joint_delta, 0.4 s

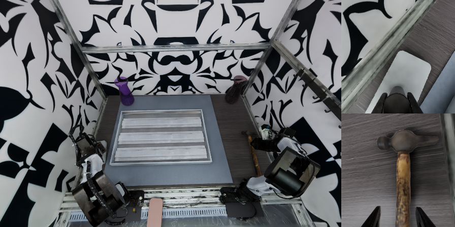R joints -44 84 48 -38 -23 -31, 258 -462 63, 45 8 -89, -12 -98 -16, 43. L joints 38 70 32 -11 -1 1, 250 499 75, 50 39 -77, 61 -79 -1, 23. Camera -101 72 880, 60 -2 -80, -3 -100 0

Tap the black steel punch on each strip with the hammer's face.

R500500500500500500501 L505474545427512514486
